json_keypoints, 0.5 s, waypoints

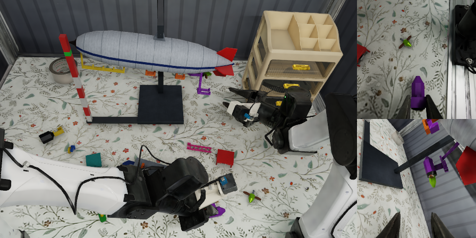R 412 -197 136, 64 76 -10, 46 -28 84, 38. L 109 -115 79, 13 -70 -70, -98 -17 -1, 18. Camera -122 2 696, 63 -6 -78, -4 -100 5
{"right": {"points": [334.4, -287.5, 148.0, 398.4, -188.5, 111.5, 425.0, -204.6, 160.5]}, "left": {"points": [93.6, -31.4, 163.2, 90.2, -118.7, 78.8, 127.9, -112.1, 79.1]}}

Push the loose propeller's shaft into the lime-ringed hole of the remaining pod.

{"right": {"points": [308.7, -290.0, 153.6, 362.0, -186.7, 112.1, 405.2, -214.3, 139.6]}, "left": {"points": [93.5, -30.9, 163.4, 94.4, -117.6, 79.1, 123.5, -112.5, 79.3]}}
